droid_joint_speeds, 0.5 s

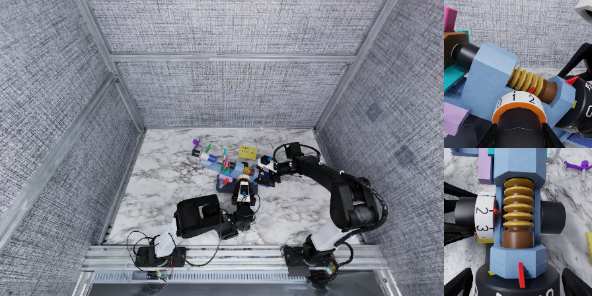R joints 8 95 59 -29 -53 -65, 325 -123 124, 14 81 -57, 99 -12 7, 85. L joints -72 123 46 77 -68 -3, 272 -44 120, 100 -8 2, -9 -99 5, 43. Camera -132 55 878, 63 0 -78, 0 -100 0

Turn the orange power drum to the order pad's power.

[0.00, 0.01, 0.00, 0.00, 0.00, 0.00, 0.10, 0.00, 0.00, 0.00, 0.00, 0.00, 0.00, 0.71]
